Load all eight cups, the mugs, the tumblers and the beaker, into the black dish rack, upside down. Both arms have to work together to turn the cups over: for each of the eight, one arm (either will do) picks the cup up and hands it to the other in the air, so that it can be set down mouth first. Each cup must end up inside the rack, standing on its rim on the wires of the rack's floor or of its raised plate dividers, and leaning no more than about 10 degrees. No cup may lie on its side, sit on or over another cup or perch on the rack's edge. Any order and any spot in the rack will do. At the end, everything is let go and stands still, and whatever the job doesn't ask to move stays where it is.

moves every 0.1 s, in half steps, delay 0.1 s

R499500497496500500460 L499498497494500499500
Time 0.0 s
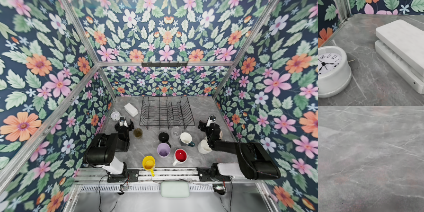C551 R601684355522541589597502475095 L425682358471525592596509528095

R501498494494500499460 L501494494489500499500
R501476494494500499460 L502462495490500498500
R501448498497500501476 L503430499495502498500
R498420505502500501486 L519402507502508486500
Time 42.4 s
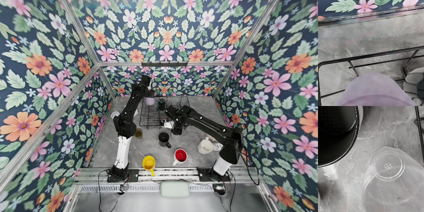C551 R528669325497600504527497596036 L479650404513580559599496484069

R519514473486498487500 L495524487490502508490
R519514473486498487500 L495524487490500508490
R521512474486498487500 L495524487491500509490
R519508478489500491500 L496518489493500506490
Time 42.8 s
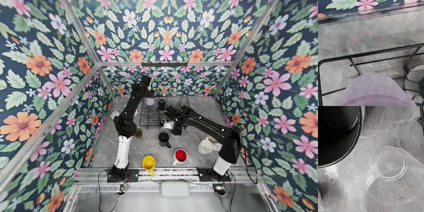C551 R528670324499600502526498597036 L479651403512581558599497483069

R515504482492500494500 L499512493
R509502489495500498500 L498510495
R505500494 L497508497
R501498498 L499504497
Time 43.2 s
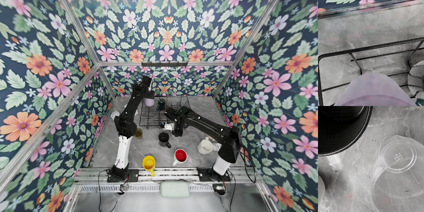C551 R531671321504600498526501597036 L478653402510582556599499483069

hold
R497496501
R497496501 L499494502
L501492503
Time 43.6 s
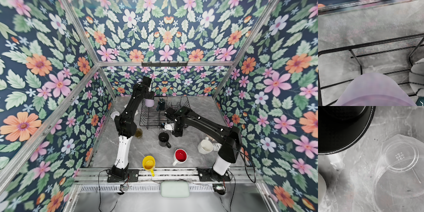C551 R531671321503600497526502597036 L478654402510583555599499483069

L501492503
L501492503
L501492503
L501492503
L501492503
L501492503
L501492503
L501492503
L501492503
R495512506504500502500 L502504510503500497490
R491528511505500504500 L505516518504500495490
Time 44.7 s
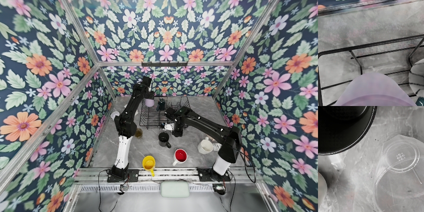C551 R531671321503600497526502597036 L478653402510583555599499483069

R491552511505500504500 L507542523
R493568510 L508562521
R494566508 L507568519
R491554509505500504500 L508554517
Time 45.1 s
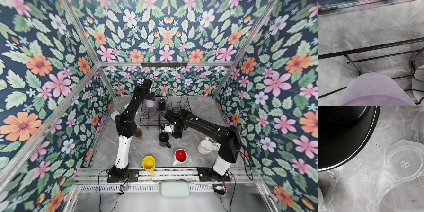C551 R531679321503600497526502597036 L479661405510583554599499483069

R491540511505500504500 L506532516507500494490
R491530509 L506518511509500495490
R495528506 L503510508507498494490
R497526503 L503506503506500496490
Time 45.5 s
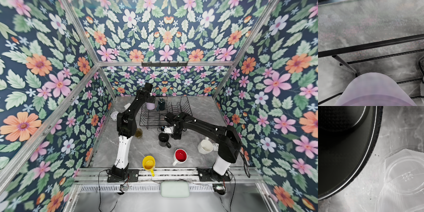C551 R530684321502600498526501597036 L480672406510584554599499483069

R499522502 L502498501506500496490
R499518502 L502492501504500495490
R499516502499500497500 L500492496
R500514500 L499498493
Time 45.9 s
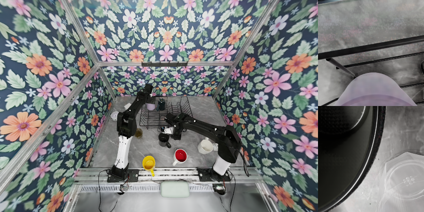C551 R530685321501600498526501597036 L480673407510583555599499483069

R502516501 L500504491
R502516501 L499506488498500499490
R502516501 L497508488
R502516501 L497508488
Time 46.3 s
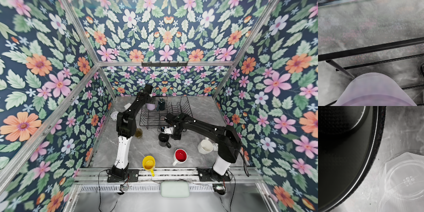C551 R530685321501600498526501597036 L480673407511582556599499483069

R502516501 L497508488
R502516501 L497508488
R503512499 L495508487
R502508501 L495508487
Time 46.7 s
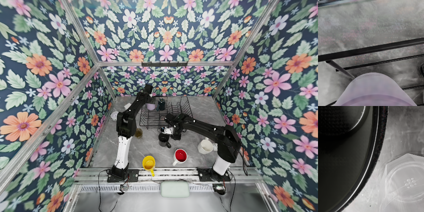C551 R530687321502600498526502597036 L480673407511582556599499483069

L497508488
L497508488
L498508490494500499490
L498508490
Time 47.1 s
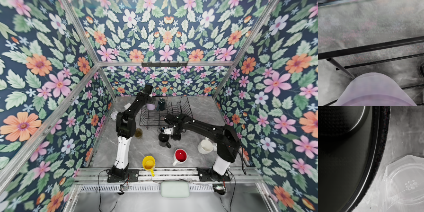C551 R530687321502600498526501597036 L480673407511582557599498483069

L500508491
L500508491
L497506492
L497506492
L499506493
L501506494
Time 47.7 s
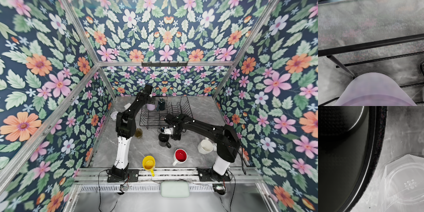C551 R531687321502600498526501597036 L480673407511582556599498484069

L500506496
L499506497
L499506497
L501506498
L501504498
L499506497
L498504499
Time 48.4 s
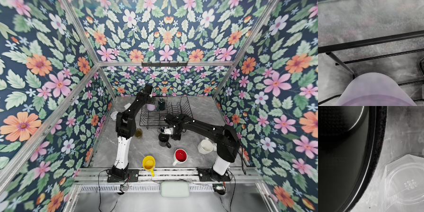C551 R531687321502600498526501597036 L480674406511583555599498484069

L499504502
L500504500
L500504500
R500500500500500500464 L499504502499500502515
R500500500500500500464 L499504502499500502515
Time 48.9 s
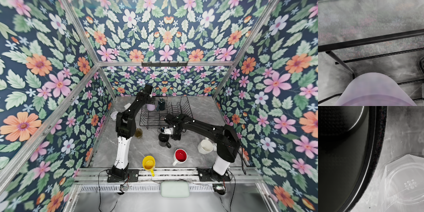C551 R531687321502600498526501597025 L480674406511583555599498483069

R501500498500500500486 L499504502500500500514
R499500497500500500494 L504494515507498499500
R499500497500500500494 L506490520511498496500
R500500500500500500494 L506490520511498496500
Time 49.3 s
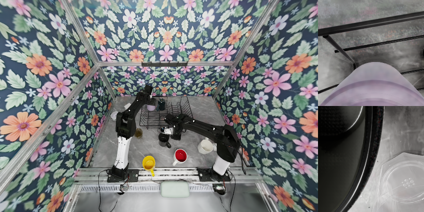C551 R531687321503600498526501597006 L479675403510585551599499483083

R503486493498500499494 L501476507508498497500
R508472488495500496494 L499464493503498499500
R507446484 L496432476
R505422480 L493396466498498499500
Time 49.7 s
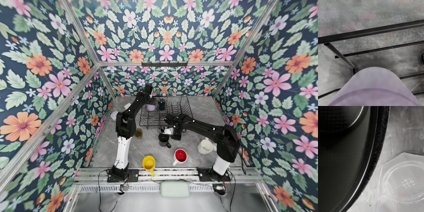C551 R532686320505600496526503597006 L479674404510585552599499483083

R498406479 L497364454501496489500
R499400473501502503494 L501350441504494482500
R500382462 L503368416498492471500
R501368454502504505494 L507376404498490462500
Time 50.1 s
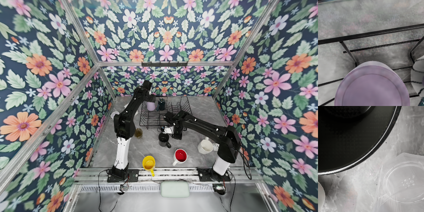C551 R531678318506600495525503597006 L479660400512584553599495484083

R490370456506504516494 L508400405495490458500
R482378459507504523494 L510428410492490459500
R478394466508504526494 L510452425492492464500
R465410475509504537494 L508462425491490461512
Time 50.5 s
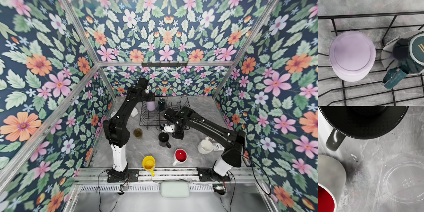C551 R529662313501600497525502597006 L481647387525582552597478488083

R455422484511502549494 L507456422496490456512
R444430492513502559494 L508446416497488453506
R434436501515500564494 L510438415501488450500
R427444511513500568494 L514440416502488448500
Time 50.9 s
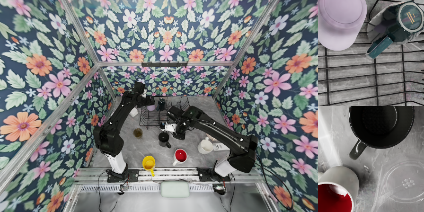C551 R524653310481598501525504597006 L481645372538580547591459496094

R421446519514500570494 L514450416500490447500
R421444523515500573494 L513458418498490446500
R419436527518500576494 L513460418498490446500
R422428526520500577494 L513460418498492446500
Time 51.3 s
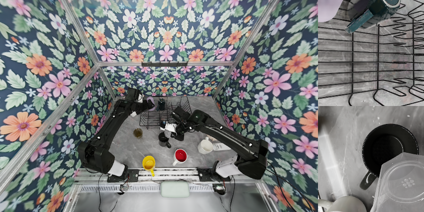C551 R517653311458591502524509597006 L482642358551571548580440503094

R421420528521498580494 L513460418500492447500
R426414528521498580494 L511460417500494447500
R428408527522496582494 L511464417498494446500
R434404525523494583494 L510466416498496446500
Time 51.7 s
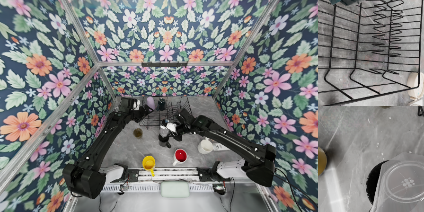C551 R511652312436577506524513596006 L482640344564560549564424509094

R437398522525494584494 L509468418496496446500
R445392519527492585494 L509470418496496446500
R451388515530492584494 L509470418495498447500
R462386511531492582494 L508472420495498447500
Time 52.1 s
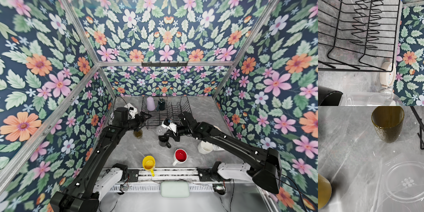C551 R507652314418557508521517596006 L482639330574545550544411514094

R470384508531490582494 L505474421495500447500
R480382506532490579494 L505478426495500449500
R486382502532490574494 L506478434496502452500
R487380499533492563494 L506478452498502462500
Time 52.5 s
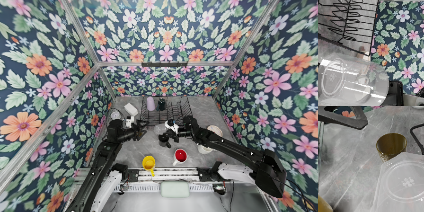C551 R505652314408539509517519597006 L482639319580530551525405517094

R494382495532492559494 L507480461499502464500
R501388494531492556494 L506482468500500467500
R506400492530494551494 L504488467499500469500
R505406494528494544494 L505484476502500477500
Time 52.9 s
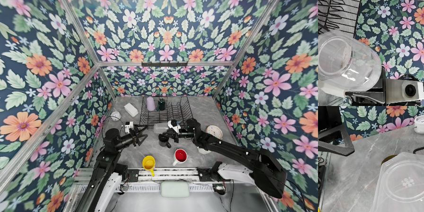C551 R505649314403521509513519597006 L482638313584516553507402519094

R501410494527494537494 L510486487503502484500
R502416496525496531494 L514492498502504490500
R504430495522498528494 L516498503502502495500
R506442496520498524494 L515502507
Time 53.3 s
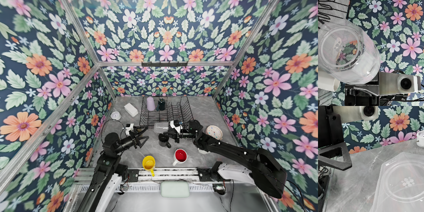C551 R506647313401514508511517598006 L484637311586512550502402519094

R505446498520498524494 L514504508502500496500
R504440500520498523494 L509504509
R502440501520498523494 L503500508
R500440500519498520494 L502496505505498498500
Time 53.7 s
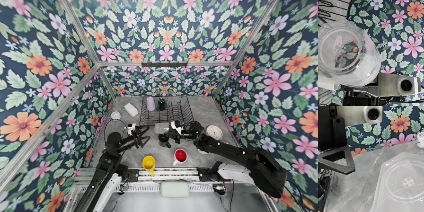C551 R507647313401512508510518598006 L485638311586512550502402520094

R500442500519500520494 L500494504505498498500
R500442500518500517494 L499496502
R500444500518500517494 L499496502
R500446500518500517494 L500496500
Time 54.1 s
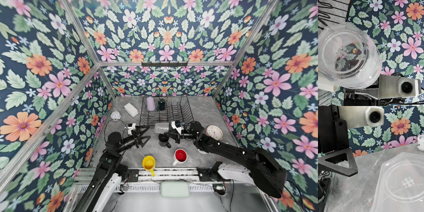C551 R507647313401511508510517598006 L485638312586512550502402520094

R500448500517500516494
R500454500516500514494 L501496498
R501464498511500509494
R500476500508500506494
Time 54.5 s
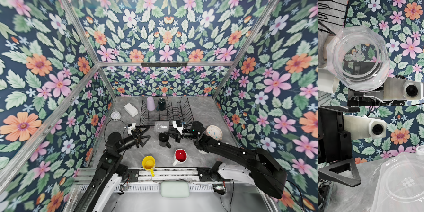C551 R506642313400505508509513599006 L486638312586511551501402518094

R499486502
R499494502
R498498504
hold
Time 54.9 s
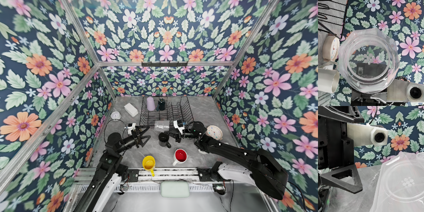C551 R507640313400503508509510599006 L486638312586510551501402518094

hold
hold
R499504502
R500506500
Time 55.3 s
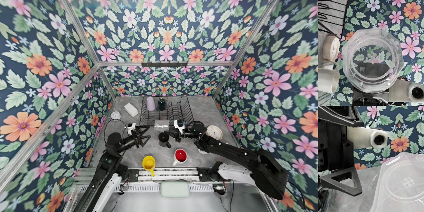C551 R507639313400502508509510599006 L486638312586510551501402518094

R500506500
R500506500
R500504500
R500504500
R500504500
R500504500
R500504500
R500504500 L510496507503500499500
L522492514504498500500
L539492525505500498500
L547492537505498498500
L545490547508496497500
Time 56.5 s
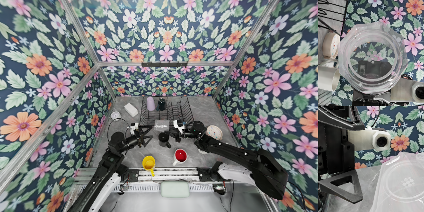C551 R507640313400503508509510599006 L492639313588512547503402519094

L537486548509494495500
L526476540511494494500
L522470534511496494500
L519468531511496494500
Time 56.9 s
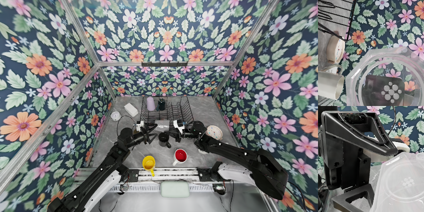C551 R507640313400503508509510599006 L497643318587515548505402522094

L519464526511498494500
L518462524511498494500
L511462518511500494500
L510464518510500493500
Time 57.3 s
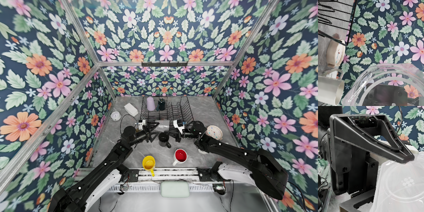C551 R507640313400503509509511599006 L499644321586515548505402521094

L511466518509500495500
L513468519509500495500
L512470517507500494500
L509470513507500494500
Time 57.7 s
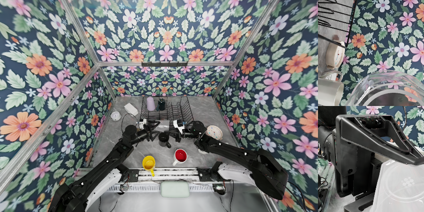C551 R507640313400503509509511599006 L501644323586515548505402521094

L508470510506500496500
L507468510506500496500
L505468509508500497500
L505470509508500497500
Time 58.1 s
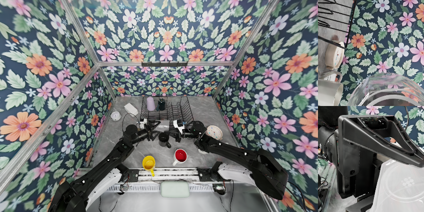C551 R507640313400503509509511599006 L501644323587515548505402521094

L503470508506500496500
L504476506506500496500
L500484504
L501494503
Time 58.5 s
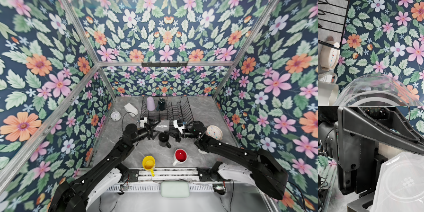C551 R507640313400503509509510599006 L502641324587512548503402519094

L499496502
L500496500
L499496502
hold
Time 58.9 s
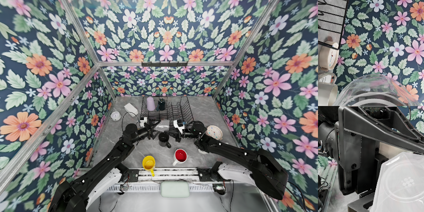C551 R507640313400503509509510599006 L502641324587512548503402519094

hold
hold
hold
hold
L501500498500500500460
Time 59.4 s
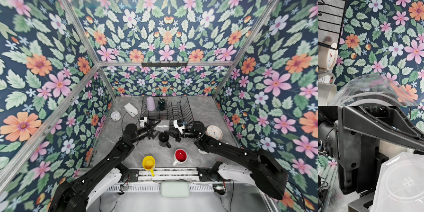C551 R507640313400503509509510599006 L502641325587511548503402518094

L501500498500500500460
L500500500500500500460
L500498500500500500460
L500498500500500500460
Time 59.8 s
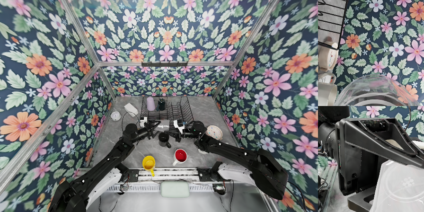C551 R507640313400503509509510599006 L502641325587512548503402518069

L500498500500500500460
R500504500498500499530
R500504500498500499530
R500504500498500499520
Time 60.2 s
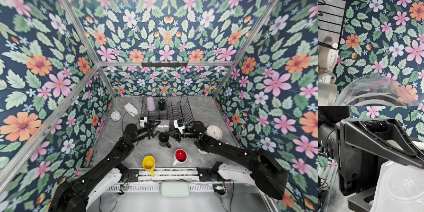C551 R507639313400502509509509599035 L502641325587512548503402518069

R500506500
R500506500
R500506500
R529508494496496498500
R559510487495494498500
R555512486495494498500
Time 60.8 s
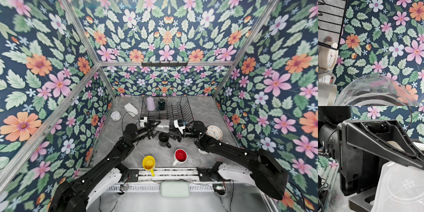C551 R508639313400501508508508599035 L502641325587512548503402518069

R557522480492496494500 L497512512499496511490
R554536483487496490500 L495522524500492524490
R555560486484502477500 L491530544500488538490
R546572486486504469500 L485538557501486547490
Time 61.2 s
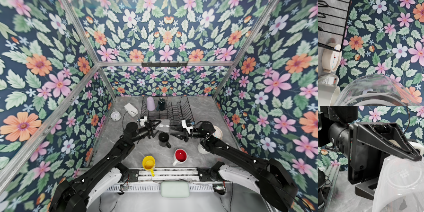C551 R518637313400501508508506599035 L502641326586516549508402519069

R527584479485504460500 L478542563500484553490
R516592479483504455500 L474546563498484556490
R511590481486504449500 L471546559498486558490
R508580482489504447500 L467544558498486558490
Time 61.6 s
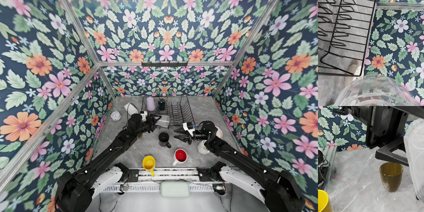C551 R522645310402518511512508599035 L501643338575536556530407520069

R509574476493502444500 L463544556497488560490
R514574474492502441500 L460544554497488560490
R521572474493502439500 L456544553495490559490
R525570474493502438500 L453544549494490561490
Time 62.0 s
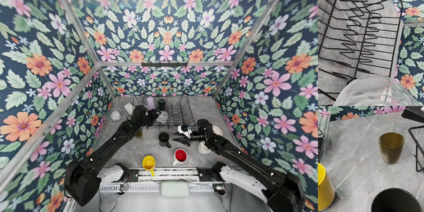C551 R521650308408537510513505599035 L498645347562551559549416521069

R530572474492500437500 L452544548492490560490
R534572474492500437500 L451544546491492562490
R538568474492500437500 L447544544491492562490
R541562473493498438500 L444544540489492563490
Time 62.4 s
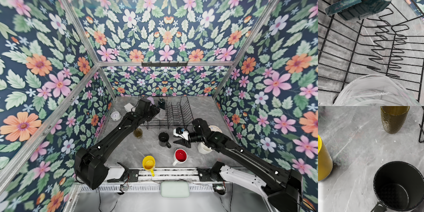C551 R522655305420559510513501599035 L495647356545565561568431524069

R546556472493496438500 L440542539489492563490
R547552473493496438500 L439540538487492562490
R552550473493496438500 L436542534486492564490
R555550472493496438500 L434542534486494564490
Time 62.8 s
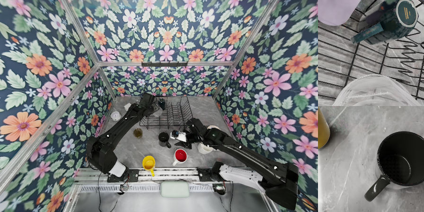C551 R525659303437577508510498599035 L490649365525575561582451528069

R556548473493494438500 L433542531483494565490
R558546474493494438500 L433540531483494565490
R550538477494496451500 L442536515486494551490
R549536479494496455500 L445538510487494547490
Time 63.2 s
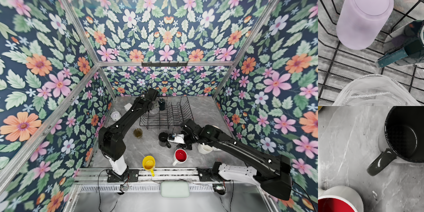C551 R528663301457590507507496600035 L486651374505580559591472530069

R545532479494496460500 L447536506486494544490
R540530481493496462500 L451532515488494541490
R535526481495496467500 L456532509489494534490
R532528482495496473500 L459536499489496530490
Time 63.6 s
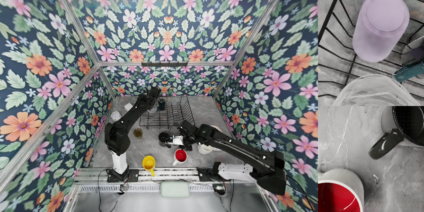C551 R531666300470595506504495600035 L483654378492581558594486532069

R530528483493498477500 L464536492489496524490
R527530484491498481500 L468536494491496520490
R526532481491498481500 L472540494489496519490
R525534479491496481500 L471544496490496517490
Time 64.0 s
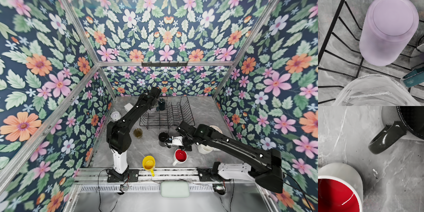C551 R532668300475597507504494600035 L481655379488581557594491532069

R525534479490496482500 L473546496490496517490
R527534479490498482500 L474538495491496516490
R528530482492498483500 L475534493493494516490
R526528481491498485500 L474534490491494516490
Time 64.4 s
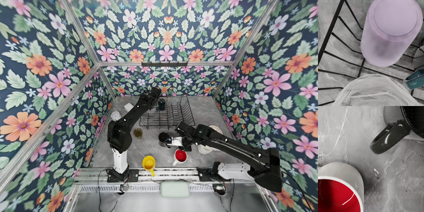C551 R532669300476597506503494600035 L481657379487581556594493532069

R526528481491498485500 L474532490492496514490
R526528481491498485500 L476532491492496514490
R523524484493498486500 L476530491492496514490
R517514486494498489500 L478530490492496514490
